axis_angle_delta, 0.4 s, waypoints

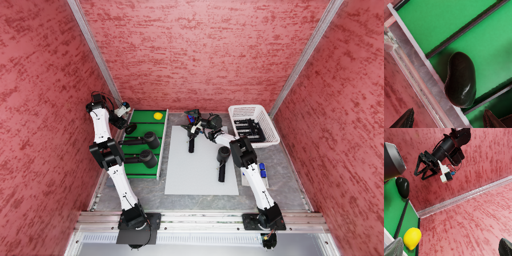R 497 97 208, 4 97 24, 28 -24 93, 90. L 504 481 168, 43 -14 -89, -56 -81 -15, 65. Camera -119 57 893, 63 0 -78, 0 -100 1

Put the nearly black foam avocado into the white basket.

right position: 0.0 0.0 0.0; rotation: 0.13 0.88 -0.45 0.4; gripper: 9.1
left position: -0.7 -0.5 -2.7; rotation: -0.46 0.86 -0.24 5.1; gripper: 6.6
